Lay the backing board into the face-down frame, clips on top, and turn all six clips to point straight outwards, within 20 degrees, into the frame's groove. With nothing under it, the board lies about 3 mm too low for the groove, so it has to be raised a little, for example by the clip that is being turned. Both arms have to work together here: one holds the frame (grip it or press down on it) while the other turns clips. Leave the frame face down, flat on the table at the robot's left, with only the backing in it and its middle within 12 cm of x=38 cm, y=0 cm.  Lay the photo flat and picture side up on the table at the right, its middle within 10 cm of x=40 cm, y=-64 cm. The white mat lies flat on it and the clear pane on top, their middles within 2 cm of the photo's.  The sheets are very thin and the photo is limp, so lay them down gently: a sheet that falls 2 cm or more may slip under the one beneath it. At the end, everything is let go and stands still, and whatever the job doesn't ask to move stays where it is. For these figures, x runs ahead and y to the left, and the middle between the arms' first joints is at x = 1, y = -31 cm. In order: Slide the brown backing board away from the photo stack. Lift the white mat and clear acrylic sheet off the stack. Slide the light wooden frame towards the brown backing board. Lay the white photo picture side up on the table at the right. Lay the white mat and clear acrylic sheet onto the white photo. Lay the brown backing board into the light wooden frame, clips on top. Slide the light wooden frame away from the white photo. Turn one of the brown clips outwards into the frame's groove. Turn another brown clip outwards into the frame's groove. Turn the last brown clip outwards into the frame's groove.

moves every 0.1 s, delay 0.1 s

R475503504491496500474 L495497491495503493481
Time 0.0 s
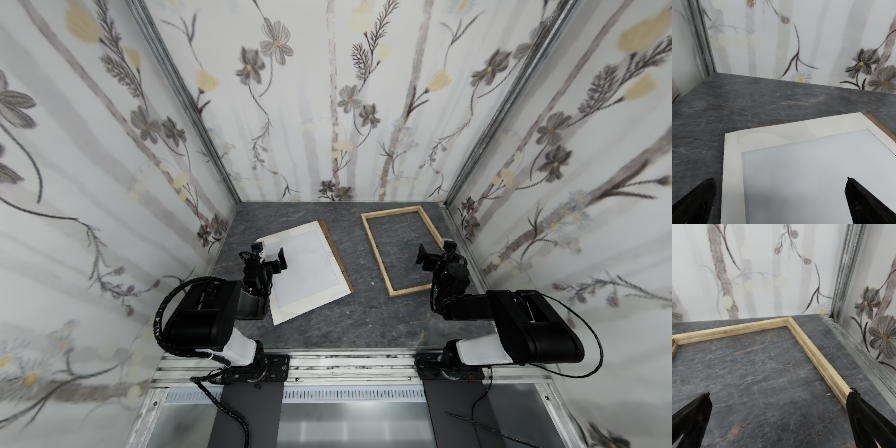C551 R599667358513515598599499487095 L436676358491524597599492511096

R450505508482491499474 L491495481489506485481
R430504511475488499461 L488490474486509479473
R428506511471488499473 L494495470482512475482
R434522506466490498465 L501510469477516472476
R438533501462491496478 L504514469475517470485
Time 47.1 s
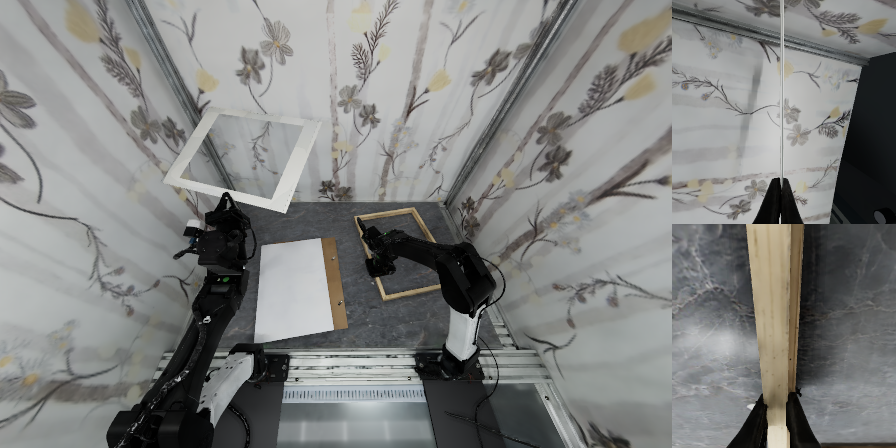C551 R544697340501600500598500520014 L427595353470472591488406468002

R469500475500507500490
R468500474499508500490
R472500477499508500490
R469500477500508500490
R466500478499508499490
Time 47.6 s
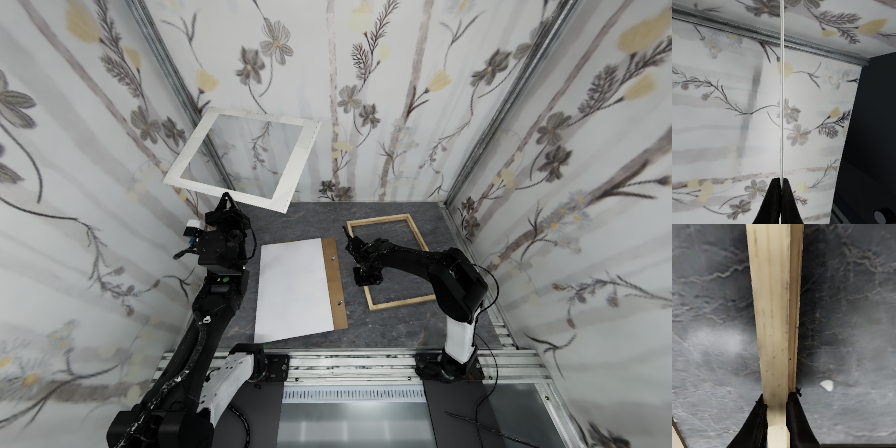C551 R531697331500600500599500517014 L427595353470472591488406468002

R469500481499507499490
R466500482499507500490
R465499481499507499490
R473499485499506499490
R469499486499505499490
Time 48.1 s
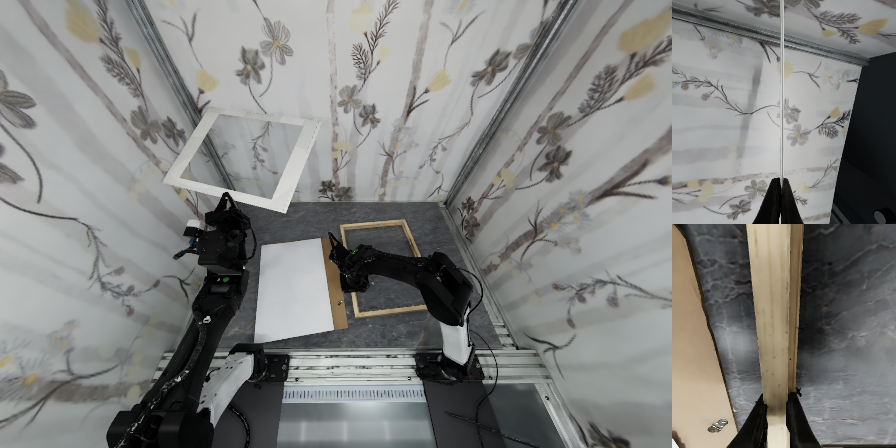C551 R518698324500600500599500512014 L427595353470472591488406468002

R467499487499504499490
R460499491499504499490
R457499491
R458499492
R459499492
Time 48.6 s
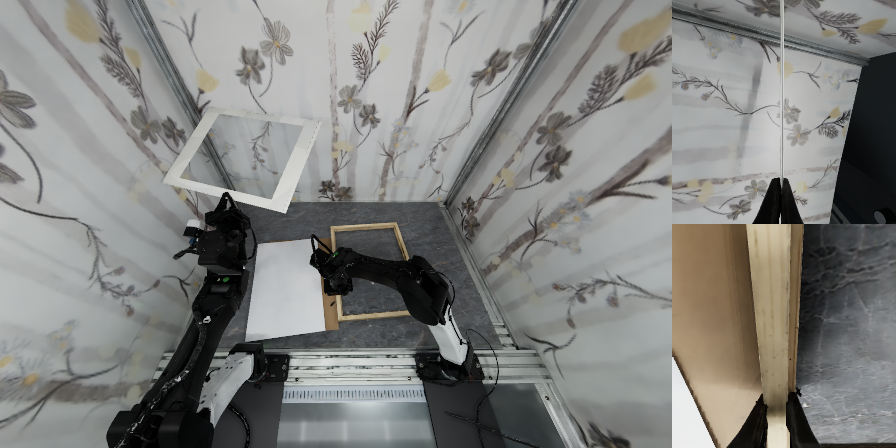C551 R503697322501600500600499508014 L427595353470472591488406468002

R459499492
R460499493
R473499492
R478499492
R481499493
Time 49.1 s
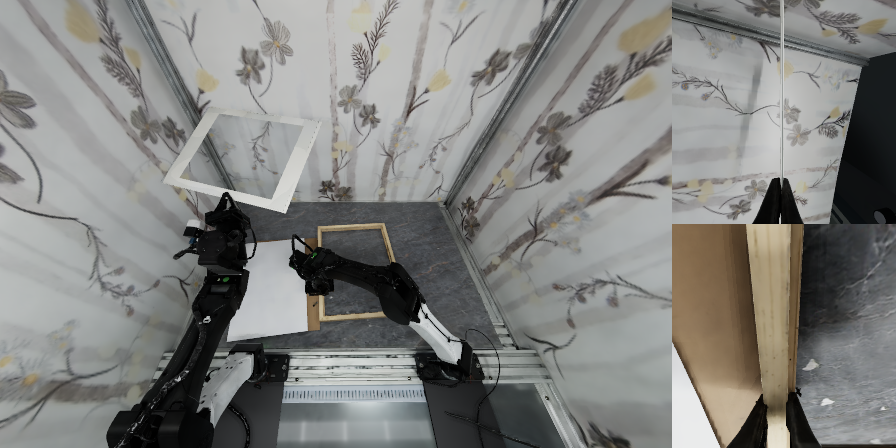C551 R488698322500600500600500508014 L427595353470472591488406468002

R479499494
R482499492
R488499492
R497499493
R504500493
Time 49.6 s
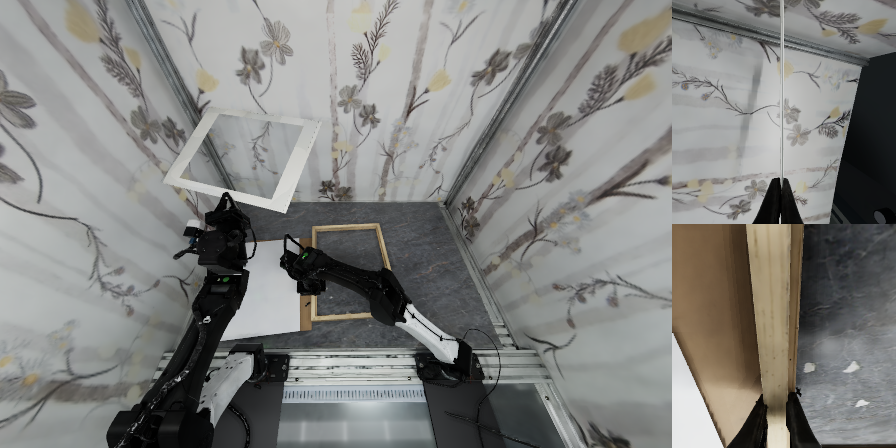C551 R481698322500600500600500507014 L427595353470472591488406468002

R506500494
R509500494
R511500495
R512500496
R510500497
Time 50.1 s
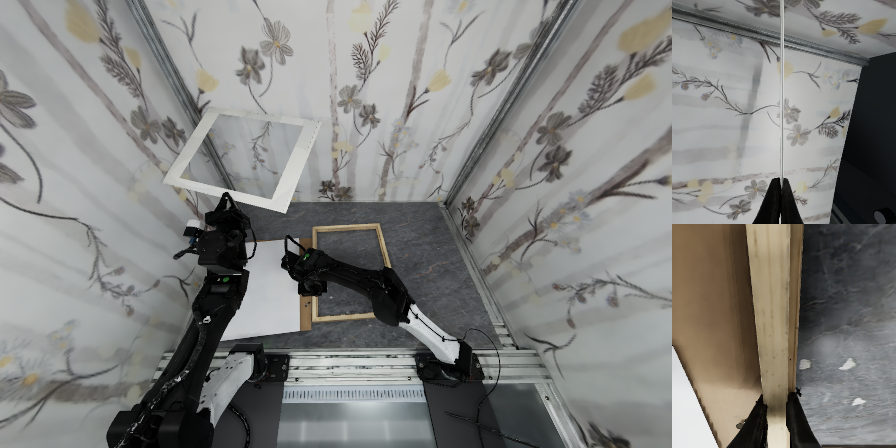C551 R482698321500600500600500508014 L427595353470472591488406468002

R508500497
R507500497
R507500497
R507500498
R507500498
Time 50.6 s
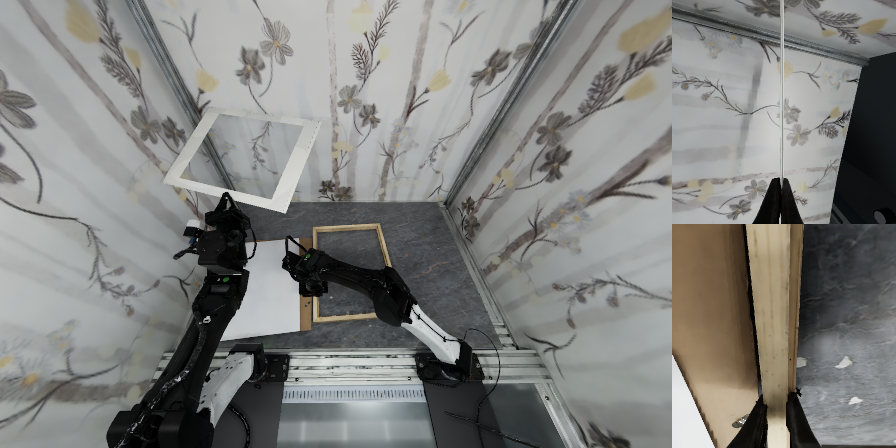C551 R483698321500600500600500508014 L427595353470472591488406468002

R506500497
R506500497
R506500497500501498514
R506500498500501498511
R506500498500501498509
R502494501
R501493501
R501493501
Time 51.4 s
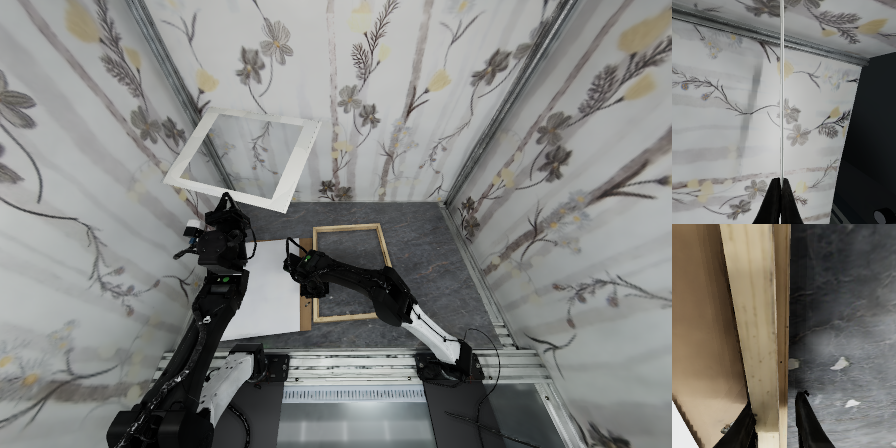C551 R484699320502600499600498508025 L427595353470472591488406468002

R499482501
R497470502
R488468509506500504500
R480475515510500507500
R476494519514500507500
R469500524518500509500
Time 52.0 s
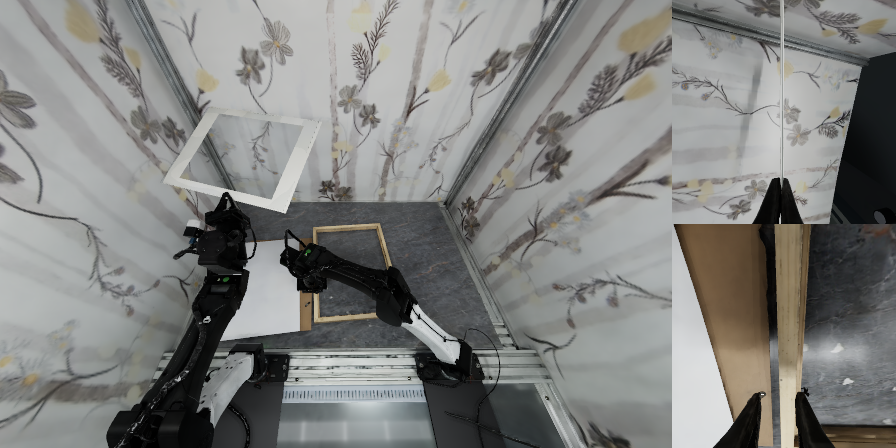C551 R481690322497600504600503508025 L427595353470472591488406468002

R471501520515500508500
R469502522516500510500
R471504523515501509500
R470505524515501509500
R476505518512500507500
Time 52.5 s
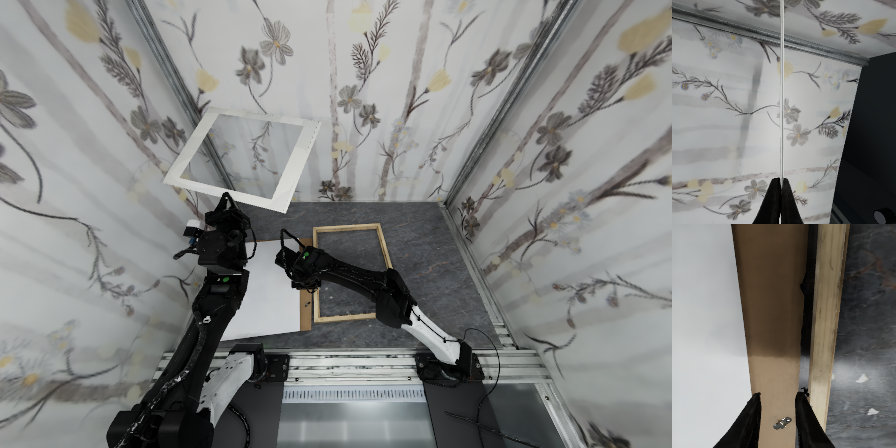C551 R474690328489598519599510509025 L427595353470472591488406468002

R478507515511500506500
R479509514510500505500
R481510513509500504500
R482511512509500504500
R483512512508500504500
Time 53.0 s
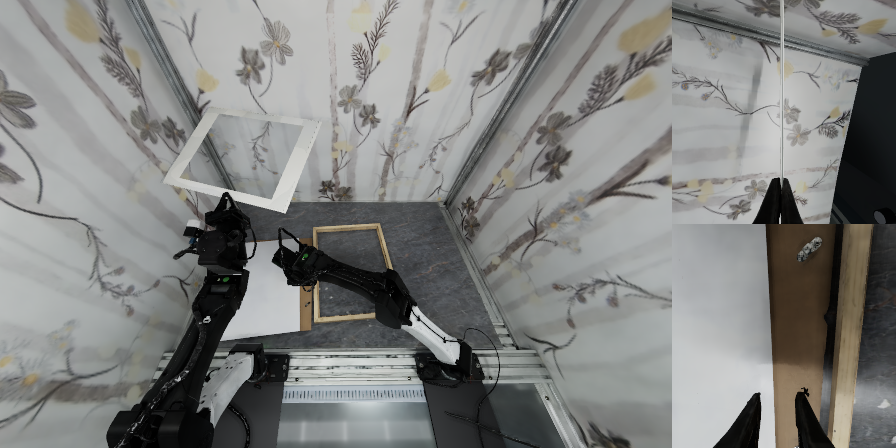C551 R469688333482594528598516509025 L427595353470472591488406468002

R483512511508499504500
R483511511508499503500
R484511510507499503500
R486511508506499502500
R488510506505499502500
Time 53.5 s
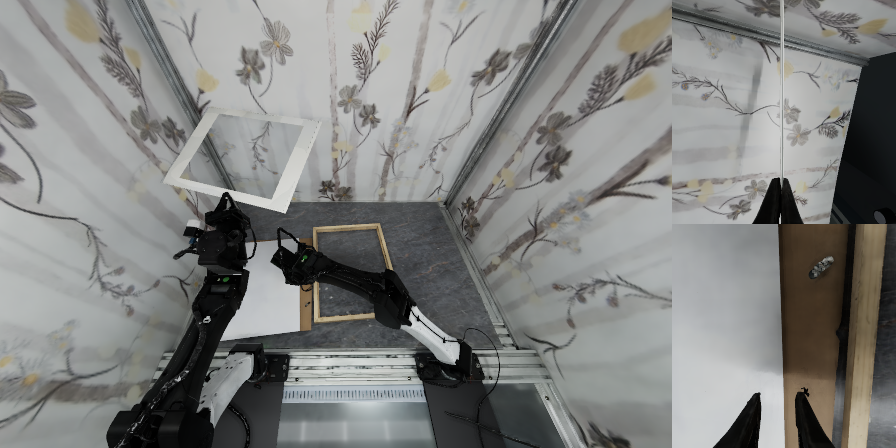C551 R466689335479592533598519510025 L427595353470472591488406468002

R489510505505499501500
R490510504504499501500
R491510504504498500500
R492509503503498500500
R494505502
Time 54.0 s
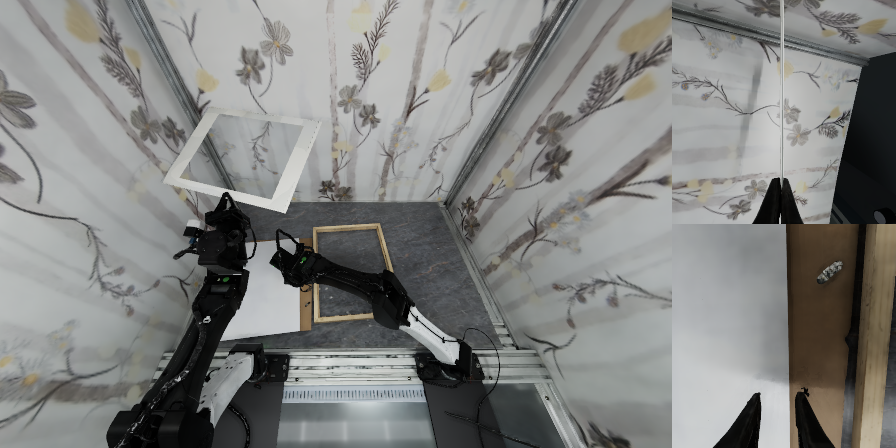C551 R465691336479591535598519511025 L427595353470472591488406468002

R496498503
R496493503
R497493502
R499494501
R500497500
